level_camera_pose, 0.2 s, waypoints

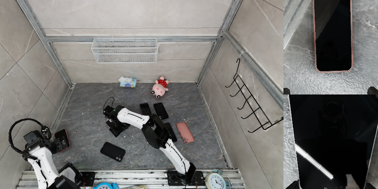R -141 865 393, -5 100 3, 70 1 72, 71. L -492 797 262, -21 91 36, 86 0 51, 91. Camera 888, 0 77 64, 100 0 0
R465716348495600503570501572071 L377699315479591536586500551091

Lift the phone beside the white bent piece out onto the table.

R465717349495600504570500571066
